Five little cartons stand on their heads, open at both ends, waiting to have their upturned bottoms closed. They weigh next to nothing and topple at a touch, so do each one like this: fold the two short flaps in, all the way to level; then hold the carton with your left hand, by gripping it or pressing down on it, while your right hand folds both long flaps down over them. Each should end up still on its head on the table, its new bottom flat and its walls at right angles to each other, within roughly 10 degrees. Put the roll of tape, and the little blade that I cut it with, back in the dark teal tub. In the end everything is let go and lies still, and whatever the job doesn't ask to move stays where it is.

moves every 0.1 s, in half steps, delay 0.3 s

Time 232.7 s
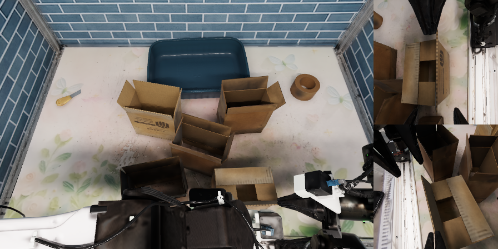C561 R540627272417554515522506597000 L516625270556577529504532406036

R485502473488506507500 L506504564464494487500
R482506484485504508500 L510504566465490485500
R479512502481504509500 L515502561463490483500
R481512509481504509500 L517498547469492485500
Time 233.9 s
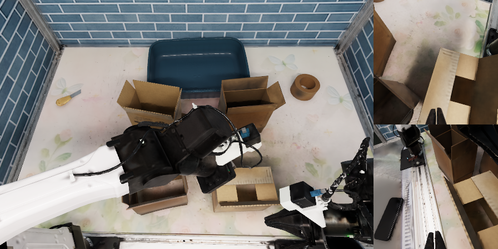C561 R533632265413550505520526594000 L520631294565575514531491405000

R501518502492498498500 L502528494491502503500
R501518502492498498500 L497532495492504506500
R501516502492498498500 L495536494491504508500
R501516504492500498500 L493536494493504510500
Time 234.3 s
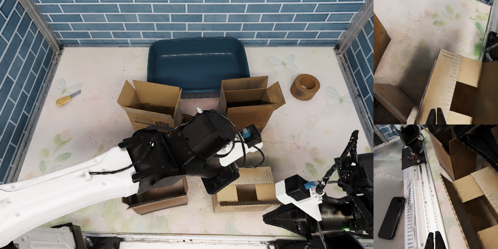C561 R533634266414551501520532593000 L522635294566574512533486407000

R501514502 L492532493493504508500
R502512501 L492526491494504507500
R500508500 L492520491494504505500
R500508500 L492520493494504505500
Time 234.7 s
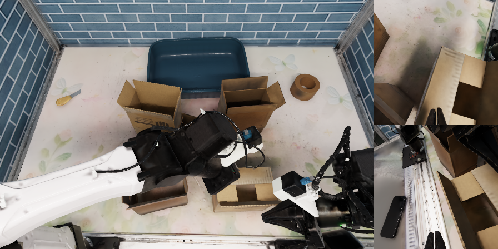C561 R533635266414552498520536591000 L523637294564576511533485407000

R500508500 L492520493494504505500
R502508501 L492520491494504505500
R502506501 L492520491494504505500
L493516494496504505500
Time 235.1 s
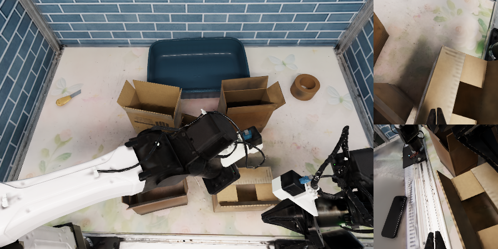C561 R533636266415552498520537591000 L522638294564576511533485407000

L497508497
L499504498
hold
hold
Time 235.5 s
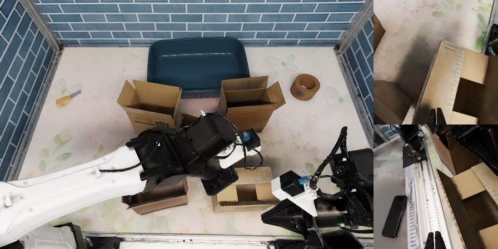C561 R533636266415552498520537590000 L522640293563577509532484407000

L500496500
hold
L502496501
L502496501
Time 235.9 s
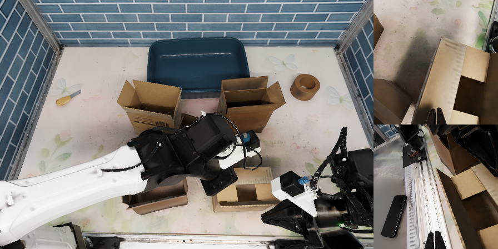C561 R533636266415552498520537591000 L521641293562578508532484407000

L502496501
L502496501
L502496501
L502496501
hold
L502496501
L502496501
L502496501
L502496501
hold
L502502501
L502508501498498501500
L502516501
L504520501496498505500
L503526503496500505500
L504526501496500505500
L502524501496498505500
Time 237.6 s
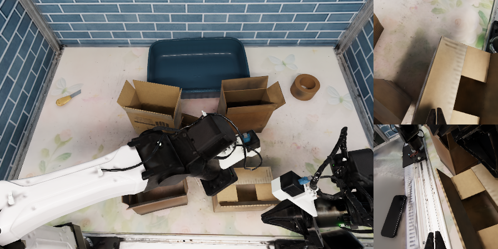C561 R533636266415552498520537591000 L521641293562578508532484407000

L500528500496498507500
L500500500500500500500
L500500500
hold
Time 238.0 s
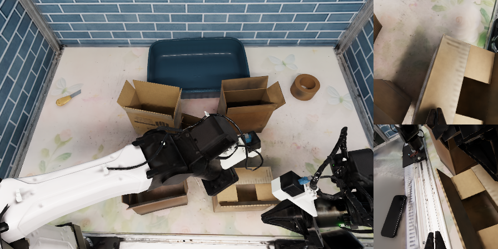C561 R533636266415552498520537591000 L522643293561579507532484407000

hold
R497498524517500499500 L495518494499500504500
R493498550534500498500 L493534489495500509500
R493500571548500493500 L491534487495500509500
R494500582553500489500 L489532488496498507500
R492502581551500484500 L489532488496498507500
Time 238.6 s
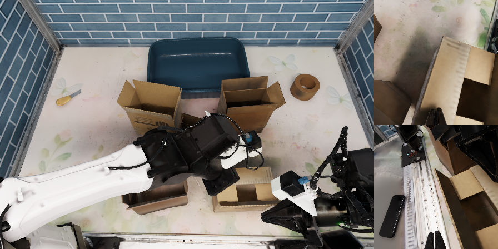C561 R533637269415553501521531593000 L522643293561579507532484407000

R493506579547502483500 L489532488495498509500
R494522555517502486500 L487532488495498509500
R497534532488502492500 L487532488495498509500
R498538520475502493500 L484532489495498509500
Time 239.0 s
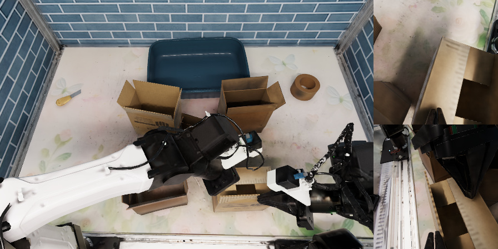C561 R532637278418556513520508598000 L523643293561579507532484407000

R500540515473502492500 L484532489495500511500
R500524508485500495500 L483532489495500511500
R502514507492502498500 L483532489495500511500
R506490500511502499500 L485500494499500504500
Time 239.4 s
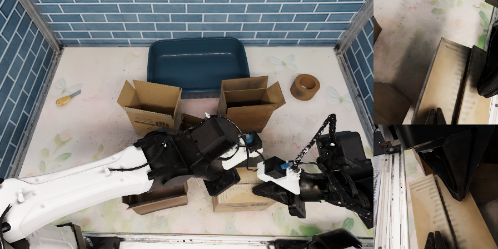C561 R532642282421560509521514597000 L523643293562578508532484407000

R506468493527502502500 L488468498503500497500
R509450484543502504500 L486444498505500491500
R507436475550502509500 L486420498509500484500
R504458480532500505500 L492422500509500484500
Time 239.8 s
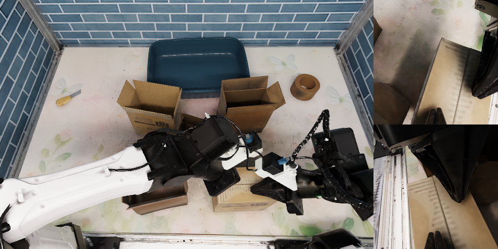C561 R532642283420559509521514597000 L523643293562578508532484407000

R501484490512500502500 L499434502509500484500
L503454505505500489500
L505464506505500491500
L505464506505500491500
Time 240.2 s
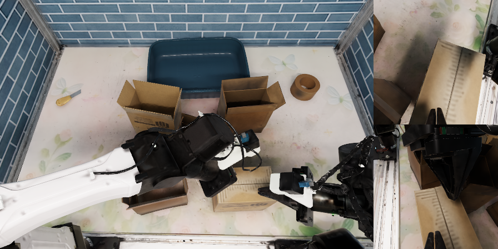C561 R533633280418552523522492597000 L521638292564576509532484407000

L505464506505500491500
L505464506505500491500
L503470503505500491500
L502482501504500495500
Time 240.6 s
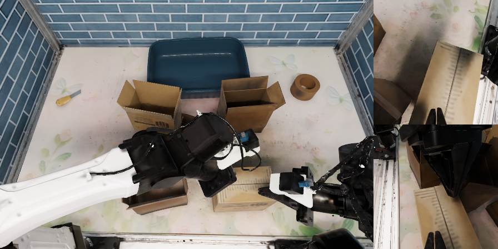C561 R533633280418553523522492597000 L521637292564576509532484407000

L502494501
hold
L503502503
L503502503
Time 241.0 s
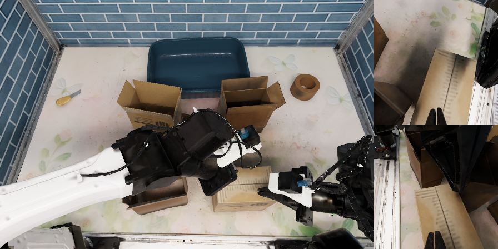C561 R533634280418553523522493597000 L521633292567573510531485406000

L503502503
L503502503
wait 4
L500504500
L500504500
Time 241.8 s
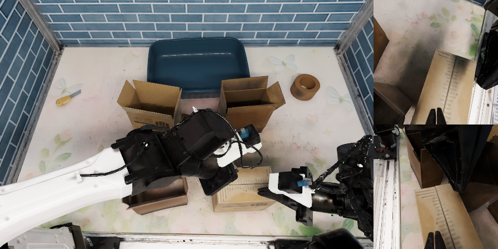C561 R533634280418553522522493597000 L521632293568573511531485406000

L500504500
L500504500
L500504500
L500504500
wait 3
R499476516501510504500 L474486509515516505500
R497456532500518508500 L449472518532532512500
R495438546503524511500 L431456529543540511500
R492430554507526512500 L421440533546540507500
R493434558509526513500 L421436528545542503500
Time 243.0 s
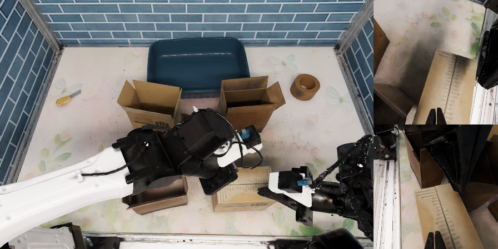C561 R533632281418553524525494597000 L520632294566574511527491404000

R494436561509526513500 L424442525545542503500
R493440565509526513500 L422458525543544504500
R493442567511526514500 L420468522543546504500
R492446569511524514500 L412474524543546504500
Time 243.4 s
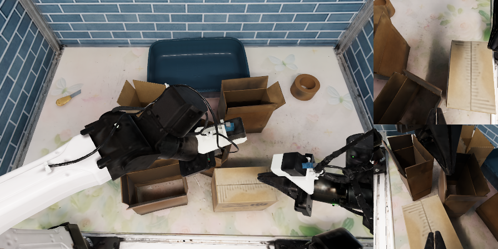C561 R531625287419548532534495594000 L510625302566573517513512402000

R493448573511524512500 L404476521543546504500
R492456569509522511500 L404482521543544504500
R491464560510520509500 L410490521540542506500
R489474545507514506500 L434500520536536506500
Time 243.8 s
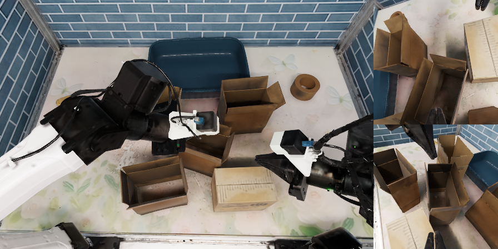C561 R530620296421544542545497589000 L495618312568569524495537407000

R489480536503508503500 L453506519530532505500
R490492528501504502500 L484522510511522503500
R489500522499502502500 L505538506493514502500
R492494514 L513540498487508500500
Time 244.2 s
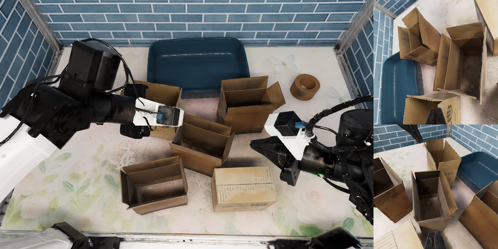C561 R528619302423544545550499586000 L482615321569565530482556419000

R495490509506502502500 L511528493488506498500
R500484508508504502500 L506510485493504496500
R500484508508504502500 L505508485493504496500
R502484507508504502500 L503508482493504496500
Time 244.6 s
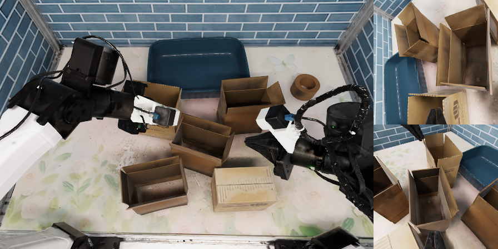C561 R526622305423547543550503587000 L482619324569567528478556420000

R502484507508502502500 L503508482491504495500
R500486506508502502500 L503508484493504496500
R501488504506502502500 L502504488495502496500
R501492502 L500502492
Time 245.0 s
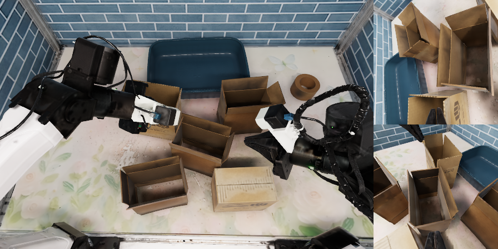C561 R526621305423546544551502586000 L483619324569567527478555420000

R500496500 L500498494
L499494496
L499494498
hold
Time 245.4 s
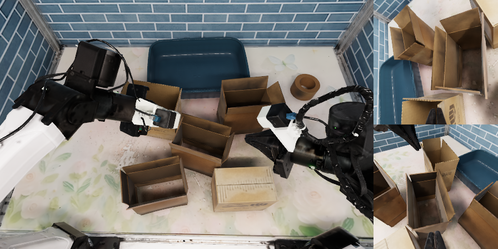C561 R526620306423545546551500586000 L483621322570567524477553419000

hold
hold
hold
R494530500485500495500 L500530500490500505500
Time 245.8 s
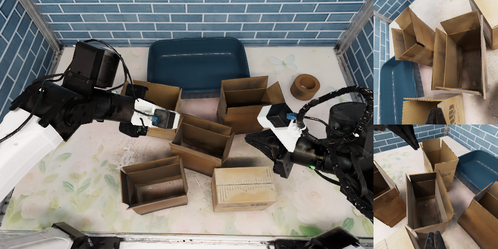C561 R526620306423545546552500586000 L483620322571566524478554419000

R489556503473500492500 L501554498480500511500
R489558501471502491500 L501558496478500510500
R493566502468502488500 L502568499475500513500
R498560499470502489500 L501566498475500513500
R501552498474500490500 L502560501478500512500
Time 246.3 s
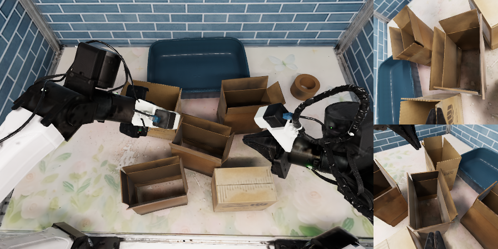C561 R524624306424549542551505586000 L483623322570568522477550416000

R499546498478500491500 L502554499478500512500
R499536496481500492500 L502546499482500511500
R499528498485500494500 L502538499484500510500
R501526498485500494500 L502532501487500509500
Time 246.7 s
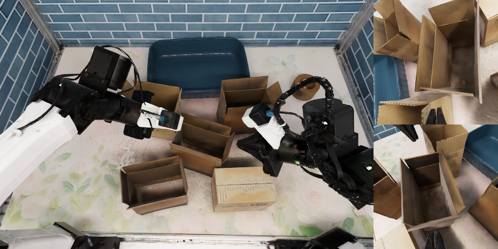C561 R524632307427558536552514584000 L483631322566573515475541412000

R500524500487500494500 L501530502489500507500
R498522499487498494500 L503528505489500507500
R498520499489498495500 L503528505489500507500
R499514498490498497500 L501524502492500506500
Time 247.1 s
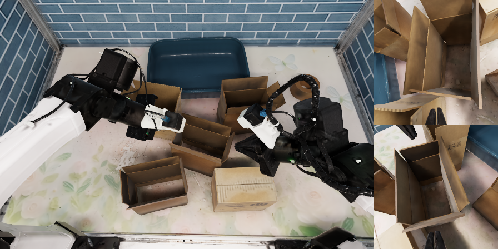C561 R523636307428562533553517583000 L483635322565576511474535410000

R501510496492498498500 L501516502494500505500
R502506494494498498500 L501510502494502505500
R502504494 L501510502494502505500
R502504494 L501510502494502505500
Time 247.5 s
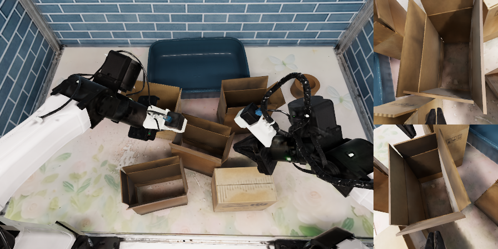C561 R523638308429563531553519583000 L484637323564577509474532409000

R502504494 L501506502
R502504494
R501504496
hold
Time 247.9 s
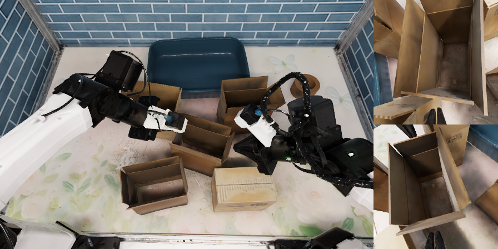C561 R523638308429564530553519583000 L484638323563577508474530408000

hold
hold
hold
hold
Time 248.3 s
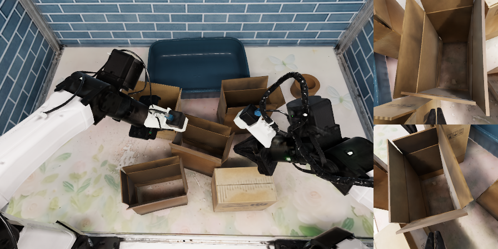C561 R523639307430565529553521583000 L484638323562578507473529408000

hold
hold
R489500509500502500500 L510504501
R480500519502504501500 L522508502500496500500
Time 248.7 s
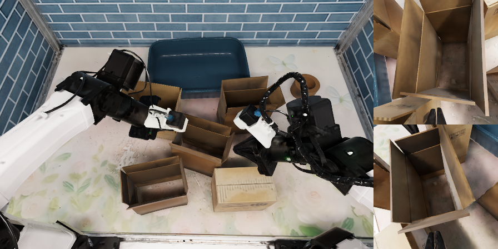C561 R523638307429565528552521583000 L484638323562578506473529408000

R476500524 L520506502
R474498524502506499500 L513504504502496501500
R472494525504506499500 L507502506500494500500
R469494526506508500500 L509504505500494500500
R467496526506508500500 L518502501500494500500
